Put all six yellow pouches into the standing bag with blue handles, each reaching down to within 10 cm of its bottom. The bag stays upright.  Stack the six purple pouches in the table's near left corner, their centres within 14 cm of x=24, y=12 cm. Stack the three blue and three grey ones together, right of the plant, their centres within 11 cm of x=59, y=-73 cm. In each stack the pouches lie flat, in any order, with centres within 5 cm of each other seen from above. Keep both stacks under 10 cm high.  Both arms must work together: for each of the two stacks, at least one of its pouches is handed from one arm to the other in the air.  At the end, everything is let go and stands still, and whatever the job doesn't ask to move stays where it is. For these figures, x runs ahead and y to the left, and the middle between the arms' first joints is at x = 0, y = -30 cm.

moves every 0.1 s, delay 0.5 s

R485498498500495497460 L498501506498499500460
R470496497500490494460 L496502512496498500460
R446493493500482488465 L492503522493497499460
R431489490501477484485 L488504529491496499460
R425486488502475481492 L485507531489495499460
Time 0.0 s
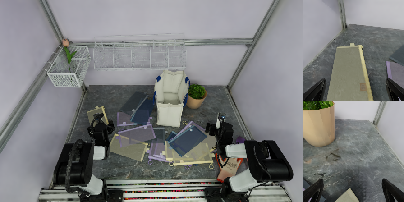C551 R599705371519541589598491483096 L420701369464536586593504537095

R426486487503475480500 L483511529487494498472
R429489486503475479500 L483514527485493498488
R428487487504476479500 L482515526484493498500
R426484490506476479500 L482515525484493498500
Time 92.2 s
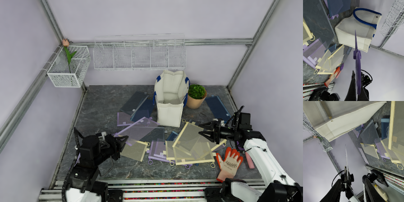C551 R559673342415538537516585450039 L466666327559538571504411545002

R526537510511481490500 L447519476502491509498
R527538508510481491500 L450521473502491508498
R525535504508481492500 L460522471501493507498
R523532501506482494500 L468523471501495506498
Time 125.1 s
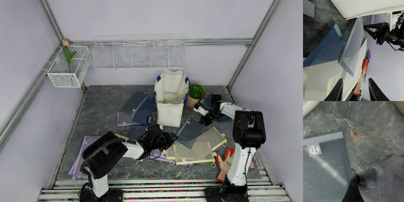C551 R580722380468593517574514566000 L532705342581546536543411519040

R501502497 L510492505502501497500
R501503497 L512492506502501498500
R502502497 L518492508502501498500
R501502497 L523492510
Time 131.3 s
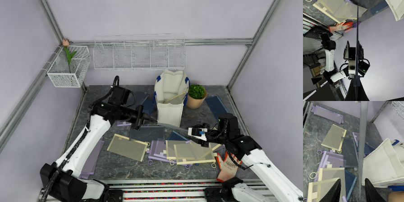C551 R538667333420548536516459590035 L503644333590544498522460589003

R504511503498504498500 L501499502
R504511503498504498500 L501499502
R504510502497503498500
R504510501497503498498
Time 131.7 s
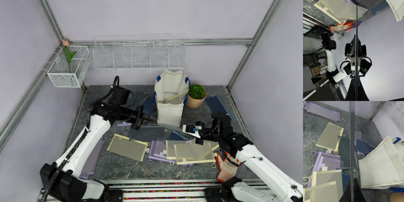C551 R536669337421548539519459589004 L503644333590544497522461589003

R504509501497503498498
R504509500497502498498 L501499501501500500537
R504508500497502498498 L501498501501500499537
R502505499 L501499500500500500525
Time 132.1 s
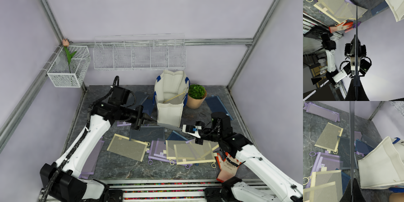C551 R536669337421547539520459589003 L503644333590545498522460589003

R499497499 L500503498
R497494500502498502498 L499504497
R497494500502498502498 L499504497
R497494500502498502498 L490499497
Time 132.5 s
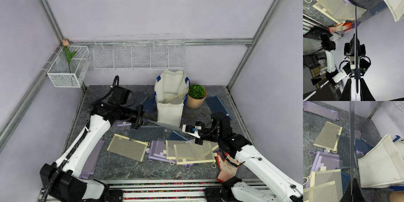C551 R536672338423549541522460589003 L503644334590544499522459588026

R497494500502498502498 L480494497
R515488504503508500498 L466487498
R533483509504519499498 L459483498
R549479512505528498498 L477502496502507501500
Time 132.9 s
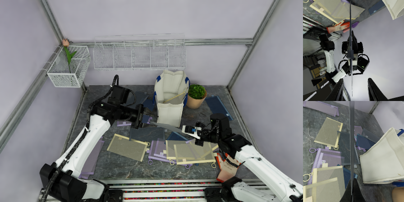C551 R537673337424551541522462590003 L503643334590544499521457588039

R557481511505533496498 L499523494504512501500
R559489511502535495498 L515539493506516501500
R560494511500536495498 L521543497508516501500
R561498513498537494498 L522541503513515501500
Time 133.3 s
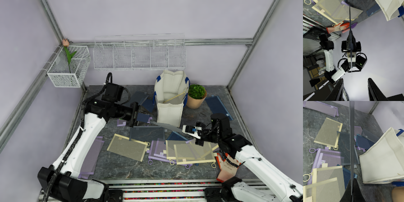C551 R539672338425551543525461589003 L496639335590544503519457588039

R562498513499537494498 L522540506515514500500
R561499515499537493498 L522540507517513500500
R561497517500538493498 L521542508517512501500
R561497519500538492498 L521544507518512501500
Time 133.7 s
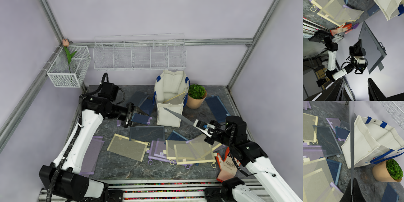C551 R555665341443547567549454574003 L494642334589545498526452584039

R561498521499538491498 L521544507518512501500
R561501524499538490498 L521545506518511501500
R560503525499538490498 L521545506519511501500
R560502525500538489498 L521545505519511501500
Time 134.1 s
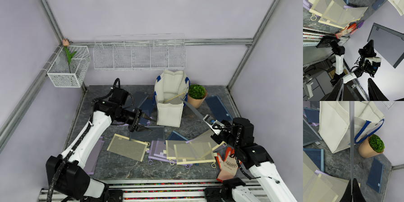C551 R571666345471551581569452555003 L500652334589545491537443573039

R560500526502538488498 L521545505520511501500
R559498528503537486498 L521546504520511500500
R558500528503537485498 L521546503520511500500
R557506530501535482498 L520546502520511500500
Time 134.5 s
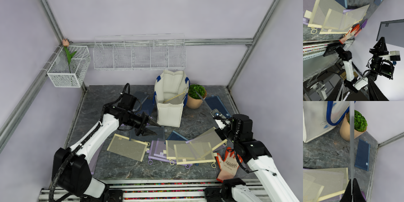C551 R587670351504557582579448533003 L507663334588547487545433559039

R556509531500534480498 L520545501520511500500
R551517536497529477498 L519545500520510500500
R546523540494525474498 L519546499520510500500
R535529543491517472498 L519546499521510499500
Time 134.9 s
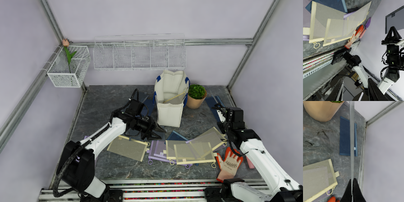C551 R603677360537561570579440511003 L513675333586548484550425542039

R525533544488511471498 L519546498521510499500
R513529539488506472498 L517542498520509499500
R503525536488502473498 L515538498519508499500
R497515526490500477498 L511531500517506499500
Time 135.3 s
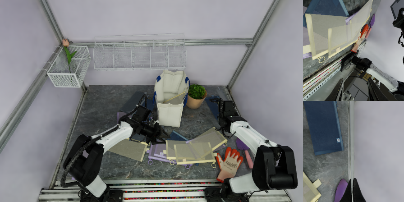C551 R617688371564558550568427498003 L519686332585550483553419524039

R493508520492499481498 L509526501514505499500
R496497511496501486498 L505520501510503500500
R501491505499502489498 L502516501507502501500
R503489501500503491498 L500515499505502501500
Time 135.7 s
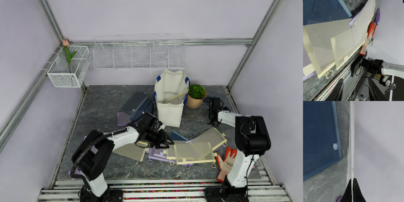C551 R624705384580549535550414506003 L525697329584552482554416506039

R502491499500503493498 L499515499503501502500
R502493498499503494498 L498515498502501502500
R501494498499502494498 L498516497501501503500
R501496498499502495498 L498514497
